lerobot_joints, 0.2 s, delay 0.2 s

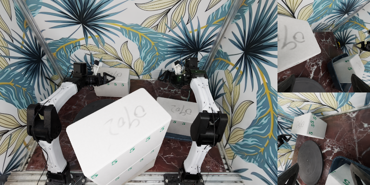R joints -3 108 108 -53 -39 11, 478 -221 266, 48 61 -63, 16 -77 -62, 94. L joints -7 112 96 -17 48 -21, 508 114 246, 45 -81 -38, -45 -58 68, 94. Camera -109 -55 877, 63 -1 -78, 0 -100 2
{"right_j1.pos": -3.1, "right_j2.pos": 108.1, "right_j3.pos": 108.1, "right_j4.pos": -53.3, "right_j5.pos": -39.2, "right_j6.pos": 11.3, "right_grip.pos": 100, "left_j1.pos": -6.7, "left_j2.pos": 112.1, "left_j3.pos": 95.5, "left_j4.pos": -17.1, "left_j5.pos": 47.6, "left_j6.pos": -20.6, "left_grip.pos": 100}

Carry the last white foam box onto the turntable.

{"right_j1.pos": 4.2, "right_j2.pos": 118.1, "right_j3.pos": 114.5, "right_j4.pos": -44.6, "right_j5.pos": -36.4, "right_j6.pos": 16.8, "right_grip.pos": 100, "left_j1.pos": 1.4, "left_j2.pos": 112.8, "left_j3.pos": 94.1, "left_j4.pos": -6.6, "left_j5.pos": 53.7, "left_j6.pos": -21.1, "left_grip.pos": 100}
